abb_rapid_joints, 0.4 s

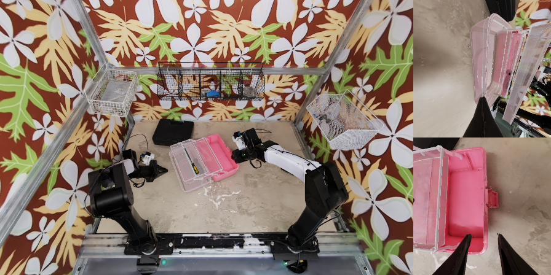R joints 26 100 71 -30 -5 6, 383 -98 116, 42 31 -85, 40 -91 -14, 42. L joints 19 100 51 -33 55 -9, 320 274 77, 32 -76 -57, 23 -52 82, 1. Camera -108 67 878, 63 -1 -78, -1 -100 0
T_ROB_R: MoveAbsJ [26.4,100.1,71.2,-29.8,-5.0,5.9], vmax, fine, tool0;
T_ROB_R: g_MoveTo 42.3;
T_ROB_L: MoveAbsJ [19.2,100.3,50.8,-32.6,54.9,-9.3], vmax, fine, tool0;
T_ROB_L: g_MoveTo 1.4;

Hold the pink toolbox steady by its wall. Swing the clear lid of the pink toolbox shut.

T_ROB_R: MoveAbsJ [27.2,108.5,68.2,-18.2,-4.4,6.9], vmax, fine, tool0;
T_ROB_R: g_MoveTo 25.1;
T_ROB_L: MoveAbsJ [15.6,106.2,49.1,-20.0,54.0,-15.2], vmax, fine, tool0;
T_ROB_L: g_MoveTo 1.8;
